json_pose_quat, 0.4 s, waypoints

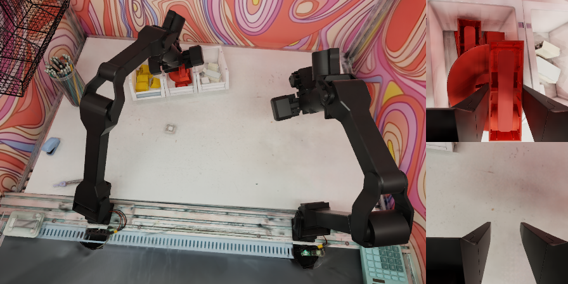R 313 -250 200, 52 10 -85, 31 -95 8, 31. L 516 118 100, 44 -18 -88, 13 -96 26, 27. Camera -159 -29 811, 47 2 -88, 8 -100 2
{"right": {"position": [0.313, -0.250, 0.200], "rotation": [0.003, -0.948, -0.162, -0.275], "gripper": 0.031}, "left": {"position": [0.516, 0.118, 0.100], "rotation": [0.115, 0.965, 0.091, 0.217], "gripper": 0.027}}

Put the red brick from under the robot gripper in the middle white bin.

{"right": {"gripper": 0.032}, "left": {"position": [0.516, 0.118, 0.082], "gripper": 0.042}}
